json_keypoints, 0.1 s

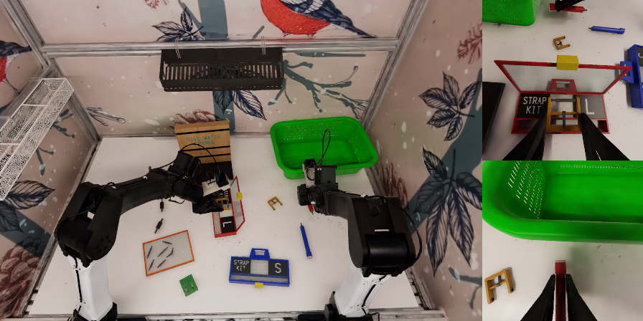R 421 -287 42, 64 11 -76, 14 -99 -2, 13. L 363 17 70, 7 -69 -72, -99 -16 6, 46. Camera -116 -58 876, 63 0 -77, -2 -100 -1
{"right": {"points": [344.6, -299.8, 133.4, 419.3, -270.9, 42.6, 423.7, -303.2, 41.9]}, "left": {"points": [354.5, 99.3, 157.2, 330.2, 11.9, 72.1, 395.1, 22.2, 68.4]}}

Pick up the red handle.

{"right": {"points": [344.5, -299.8, 133.4, 420.1, -277.2, 42.5, 422.9, -297.0, 42.0]}, "left": {"points": [353.5, 94.9, 158.2, 356.3, 11.7, 71.2, 376.1, 14.6, 71.3]}}
